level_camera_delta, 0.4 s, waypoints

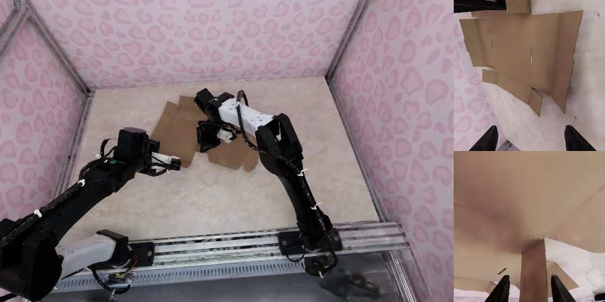R -99 809 494, -40 91 -11, 27 0 -96, 39. L -247 731 420, 13 75 65, -21 66 -72, 62. Camera 857, 0 86 50, 100 0 0

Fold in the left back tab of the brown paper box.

R497507497500500500481 L500500500500500500499
